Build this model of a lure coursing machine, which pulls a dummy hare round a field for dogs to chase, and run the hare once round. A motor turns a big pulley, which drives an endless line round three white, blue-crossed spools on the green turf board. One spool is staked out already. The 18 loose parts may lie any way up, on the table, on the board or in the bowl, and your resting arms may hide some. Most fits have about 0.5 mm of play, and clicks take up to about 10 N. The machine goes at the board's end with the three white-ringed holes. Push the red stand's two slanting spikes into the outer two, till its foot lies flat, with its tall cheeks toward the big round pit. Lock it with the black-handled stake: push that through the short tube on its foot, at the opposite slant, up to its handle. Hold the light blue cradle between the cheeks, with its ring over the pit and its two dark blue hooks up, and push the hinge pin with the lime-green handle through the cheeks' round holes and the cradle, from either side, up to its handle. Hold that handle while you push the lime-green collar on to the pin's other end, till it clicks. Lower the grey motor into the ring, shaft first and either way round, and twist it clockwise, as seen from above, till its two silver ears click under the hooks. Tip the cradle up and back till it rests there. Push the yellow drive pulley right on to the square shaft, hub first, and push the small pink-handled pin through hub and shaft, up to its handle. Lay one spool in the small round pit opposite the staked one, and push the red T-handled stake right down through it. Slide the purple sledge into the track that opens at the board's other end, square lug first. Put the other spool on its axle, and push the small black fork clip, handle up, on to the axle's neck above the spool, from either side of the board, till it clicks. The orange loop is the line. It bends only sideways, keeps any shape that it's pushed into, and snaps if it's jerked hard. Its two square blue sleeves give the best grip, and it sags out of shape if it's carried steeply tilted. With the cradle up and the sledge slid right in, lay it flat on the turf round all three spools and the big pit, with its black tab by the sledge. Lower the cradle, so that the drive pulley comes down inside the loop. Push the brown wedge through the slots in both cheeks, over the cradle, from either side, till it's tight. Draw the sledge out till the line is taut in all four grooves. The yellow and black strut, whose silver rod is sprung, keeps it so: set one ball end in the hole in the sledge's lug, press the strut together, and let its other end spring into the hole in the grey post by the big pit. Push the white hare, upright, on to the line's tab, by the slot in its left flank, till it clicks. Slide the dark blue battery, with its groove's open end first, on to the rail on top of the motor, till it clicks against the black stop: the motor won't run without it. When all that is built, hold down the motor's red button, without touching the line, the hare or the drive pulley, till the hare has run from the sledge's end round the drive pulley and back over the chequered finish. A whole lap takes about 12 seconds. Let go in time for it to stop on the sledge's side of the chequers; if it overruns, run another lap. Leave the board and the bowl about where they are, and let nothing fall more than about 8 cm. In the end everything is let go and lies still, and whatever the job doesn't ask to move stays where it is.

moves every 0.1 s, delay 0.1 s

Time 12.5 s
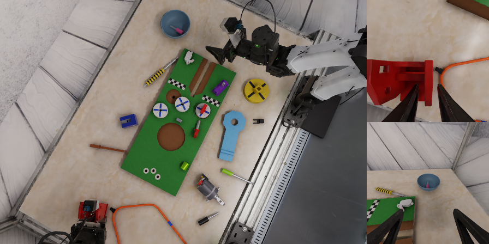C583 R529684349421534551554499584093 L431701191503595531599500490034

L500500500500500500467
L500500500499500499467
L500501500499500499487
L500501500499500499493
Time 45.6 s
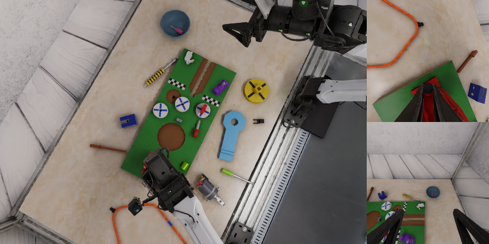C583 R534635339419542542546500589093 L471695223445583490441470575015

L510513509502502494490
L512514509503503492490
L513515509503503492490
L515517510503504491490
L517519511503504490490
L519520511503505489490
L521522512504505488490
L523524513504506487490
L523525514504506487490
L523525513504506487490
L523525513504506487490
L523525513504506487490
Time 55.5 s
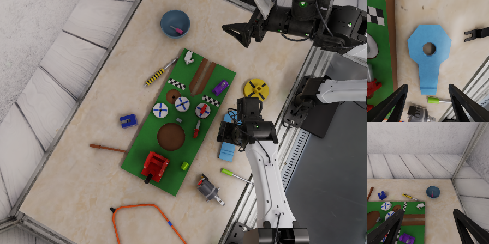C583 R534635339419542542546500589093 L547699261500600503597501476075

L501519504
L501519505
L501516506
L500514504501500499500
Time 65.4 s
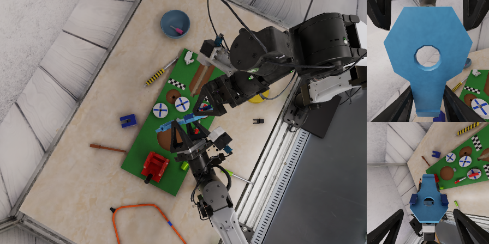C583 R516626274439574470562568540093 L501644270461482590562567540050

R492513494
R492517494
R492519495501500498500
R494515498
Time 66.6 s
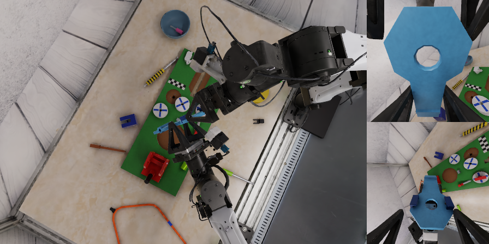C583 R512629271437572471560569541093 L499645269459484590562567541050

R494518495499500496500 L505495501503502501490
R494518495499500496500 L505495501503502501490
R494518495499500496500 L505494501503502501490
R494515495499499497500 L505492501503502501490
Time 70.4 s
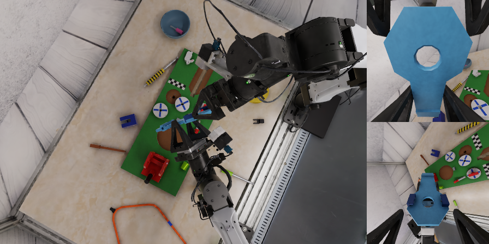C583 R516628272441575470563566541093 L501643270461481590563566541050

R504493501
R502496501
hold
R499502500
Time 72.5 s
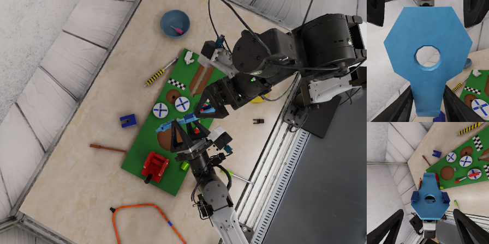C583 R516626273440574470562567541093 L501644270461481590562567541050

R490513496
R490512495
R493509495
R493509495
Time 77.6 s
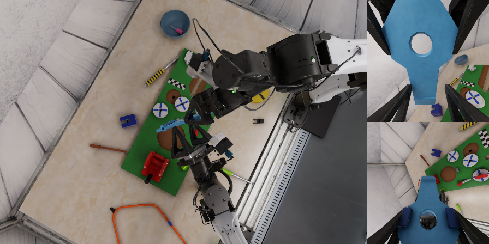C583 R510635270440574470563567540082 L502648266460485591563567539062

L506486488504501502500
L506485488505500502500
L506486489505500502500
L504486492505500502500
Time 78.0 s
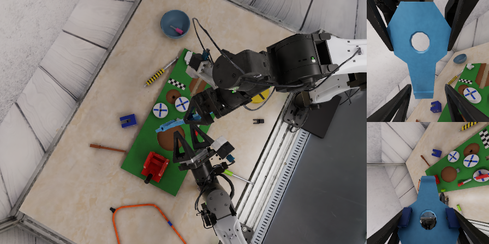C583 R510635270440574470563567540082 L504649263460486591563567538062

L504484494505501502500
L503482496505501502500
L503482496505501502500
L503483496505500502500
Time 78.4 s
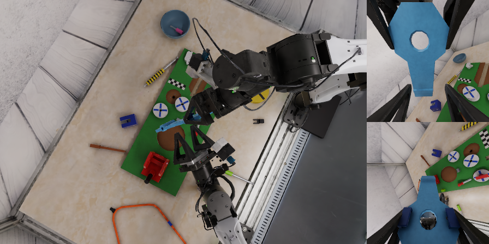C583 R510635270440574470563567540082 L504649263460486591563567538062

L502484497505500502500
L502487497504500501500
L502490498503500501500
L501494499
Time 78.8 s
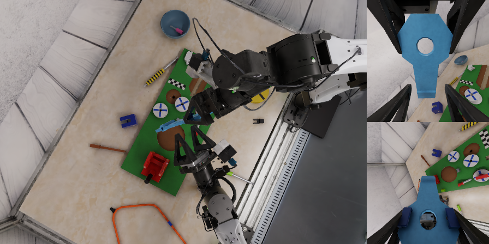C583 R510635270440574470563567540082 L504647262460483590563567540062

L501497500
hold
hold
hold
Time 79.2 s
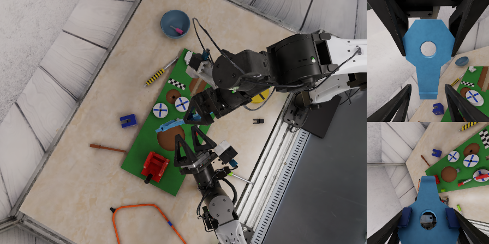C583 R510635270440574470563567540082 L504645261461482590562567541062

hold
L506507493498502492500
L513514484495504485500
L516520481493505478500
L518525484490505475500
L516533492487505472467
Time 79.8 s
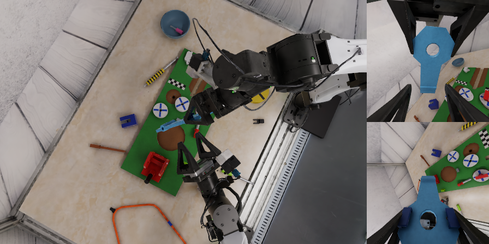C583 R510635270440574470563567540082 L507644256461485591570559540062

L515541494485504470467
L514543494483503470482
L515541493483502470500
L515537492484500470500
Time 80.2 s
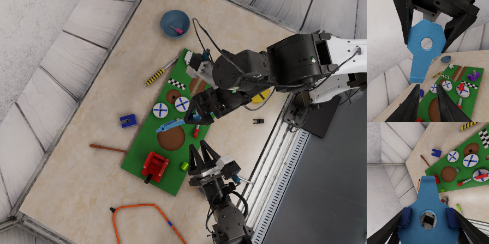C583 R510635270440574470563567540082 L512650253464503593585542532029

L515531492485499471500
L515528492485497472500
L514527490485496472500
L514528489484495473500
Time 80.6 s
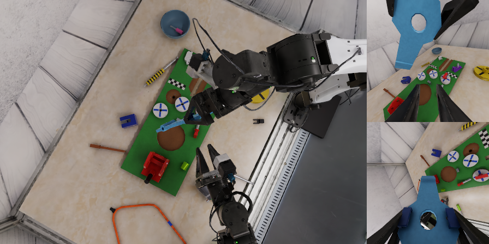C583 R510635270440574470563567540082 L517657251468523592594521527029

L514528487484493474500
L515527486483492475500
L516526485483491475500
L515525484483489476500
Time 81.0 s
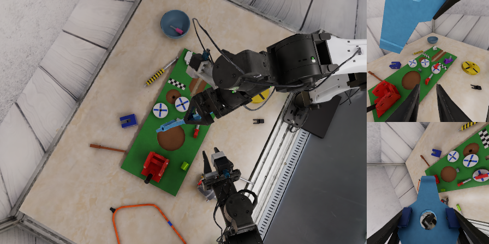C583 R510635270440574470563567540082 L522663249472542586595501530029

L515525484482488478500
L516528483481487479500
L515530482480486480500
L515531480479484481500
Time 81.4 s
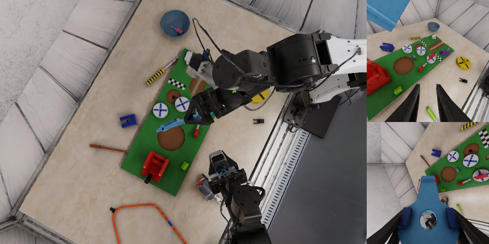C583 R510635270440574470563567540082 L528667246476559577591485539029

L515530479479482483500
L515528478479480485500
L514528477478479487500
L513528475478478489500
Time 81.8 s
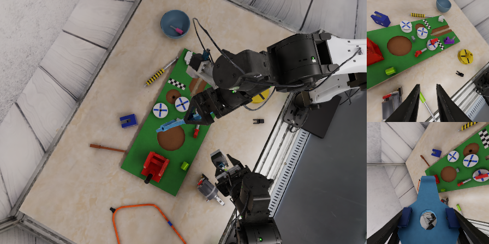C583 R510635270440574470563567540082 L535675242479575563581478554029

L513528475478477491500
L513528472478475494500
L512527472478474497500
L511527472479473500500
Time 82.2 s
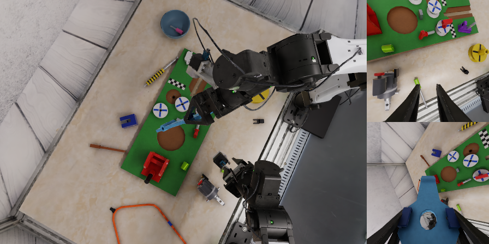C583 R510635270440574470563567540082 L540681239479586546569480570029

L509526473480472503500
L505526475483476506500
L500524478486481507500
L496520480488485508500
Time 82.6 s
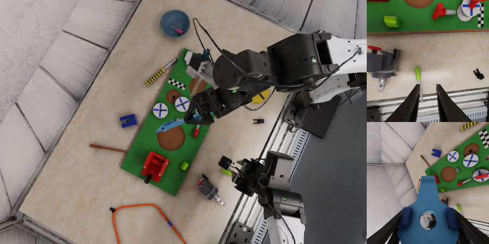C583 R510635270440574470563567540082 L547690235472593525549492587029

L495516483489489507500
L495510485491493507500
L494508486492495506500
L493507487492497507500
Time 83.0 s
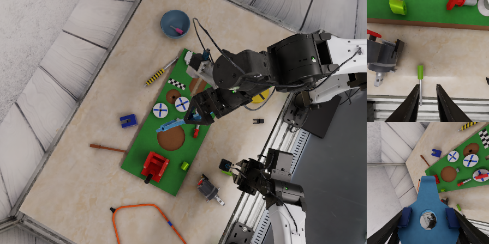C583 R510635270440574470563567540082 L548695233469593517540497592029

L492509486491497507500
L492511485490498507500
L492511485491498507500
L492510485491499506500
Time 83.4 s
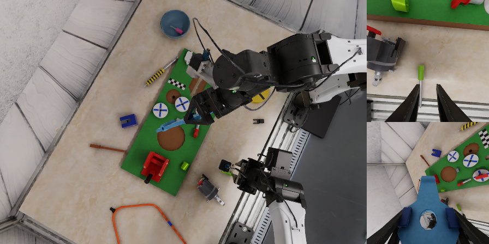C583 R510635270440574470563567540082 L548697233467593515537498593029

L493509485491499506500
L493508485491500506500
L493507485491500506500
L493506485492501506500
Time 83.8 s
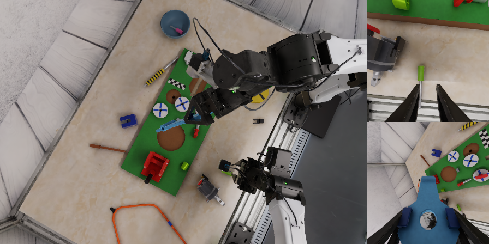C583 R510635270440574470563567540082 L548698233467593514536499593029

L492505485492501506500
L492505485492500506500
L493505485492500505500
L494504487493500504500
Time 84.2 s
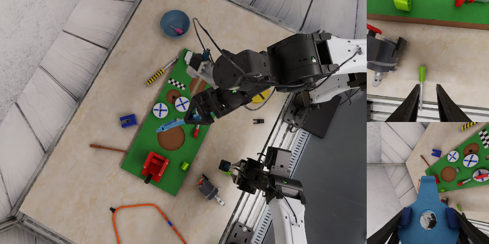C583 R510635270440574470563567540082 L547699232464593512536502593029

L496501491496500502500
L498500495
hold
hold
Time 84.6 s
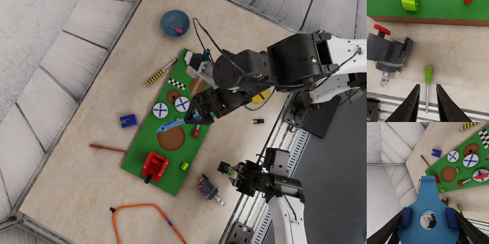C583 R510635270440574470563567540082 L546700229462592507536508593029

L501499501
L501499502
L501499502
L501499502
L501499502
L501499502
L501499502
L501499502
L501499502
L501499502
L501499502
L501499502
L501499502
L500503503501501499500
L499507504501502498500
L497511504500503498500
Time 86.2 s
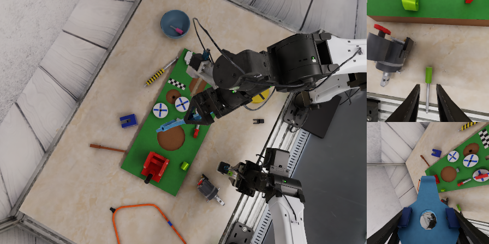C583 R510635270440574470563567540082 L546700229462592508536507593029

L496515501499503498500
L494518499498503498500
L493519499497503498500
L493520499497503498500
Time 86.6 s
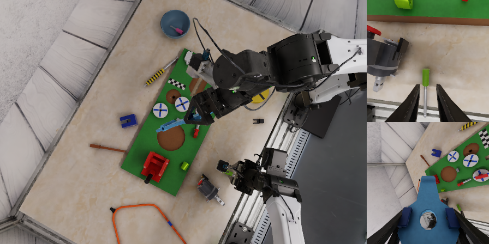C583 R510635270440574470563567540082 L546702230463592510538505592029

L494520499497503498500
L495516498497502498500
L496515498497502498500
L496515498497501499500
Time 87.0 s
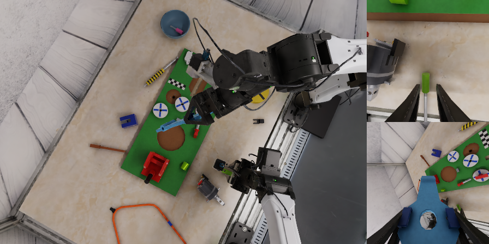C583 R510635270440574470563567540082 L544706231464593511540505592029

L495516497497501499500
L495517495496501499500
L494516495496500499500
L495516494496500499500
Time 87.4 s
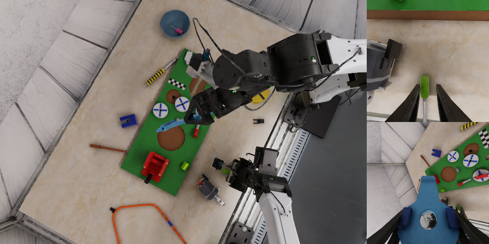C583 R510635270440574470563567540082 L543708231465593510540505592029

L496513494497500499500
L497511494497501499500
L497508495497501499500
L497507496497501499500
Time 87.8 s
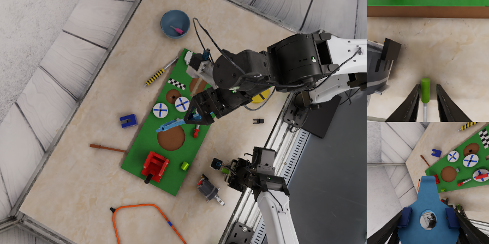C583 R510635270440574470563567540082 L543710231465593510540505592029

L497507495497500500500
L498507495497500500500
L498507495
L499505496
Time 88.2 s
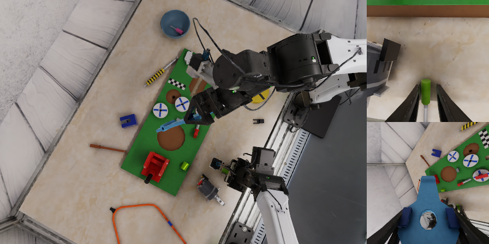C583 R510635270440574470563567540082 L542711231465593509540506591029

L499502498
hold
hold
L500501499499500500471
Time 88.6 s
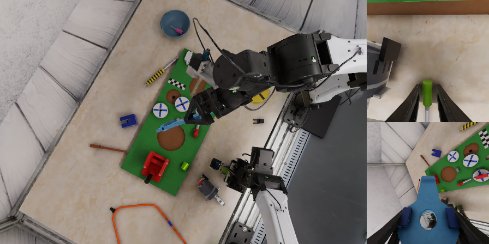C583 R510635270440574470563567540082 L542711230465593508540507591029

L500501499499500500471
L500501499500500500485
L500501499500500500485
L500501499500500500485
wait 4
L500485494497500500490
L499469488494500500490
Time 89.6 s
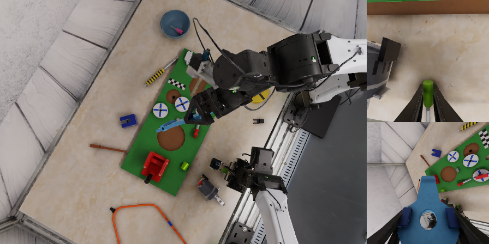C583 R510635270440574470563567540082 L542711230465593508540507591016

L500448485495500497490
L501429489499500495490
L499421487503500490490
L496423482503500486490
